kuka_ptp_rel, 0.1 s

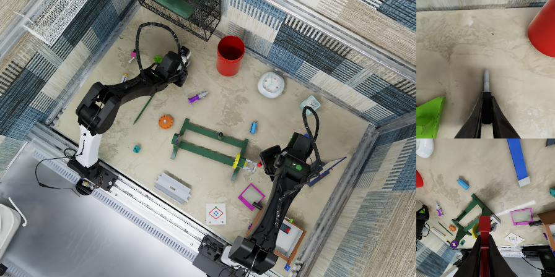R joints 4 104 100 -78 -15 39, 363 -235 184, 10 28 -96, -54 -79 -29, 13. L joints -9 127 82 -7 -4 -5, 541 231 15, 62 -3 -78, -4 -100 0, 14. Camera 163 -126 1189, 16 9 -98, 53 -85 0

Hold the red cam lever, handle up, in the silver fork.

R: PTP_REL {A1 -0.31, A2 0.54, A3 0.46, A4 -0.97, A5 -1.78, A6 2.76}
R: GRIP(0.0)
L: GRIP(0.0)
